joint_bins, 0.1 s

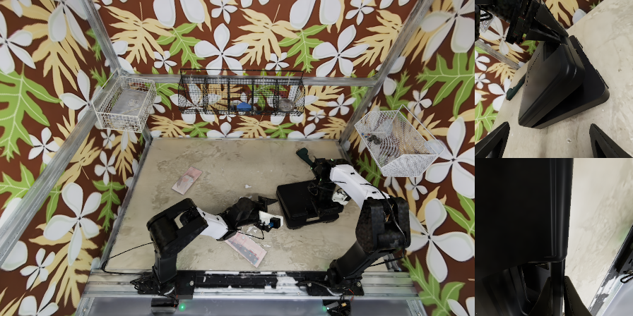R joints 5 97 72 -79 2 84, 241 -285 98, -25 -6 -97, -95 -19 26, 12. L joints -54 107 40 49 14 51, 245 -103 103, 34 -89 -30, -73 -5 -69, 83. Camera -103 56 882, 63 0 -78, 1 -100 1

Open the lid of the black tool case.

128 128 128 128 128 128 0 125 136 137 127 124 127 224
